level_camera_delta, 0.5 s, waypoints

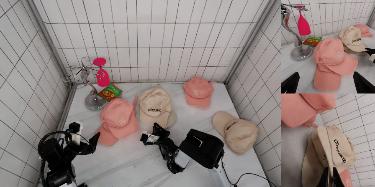R 81 825 452, -28 8 96, 32 -93 17, 8. L -235 678 343, 39 25 89, 92 -1 -40, 91. Camera 903, 0 77 64, 100 0 0

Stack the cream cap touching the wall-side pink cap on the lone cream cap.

R501505502495501499530 L500500500500500500499
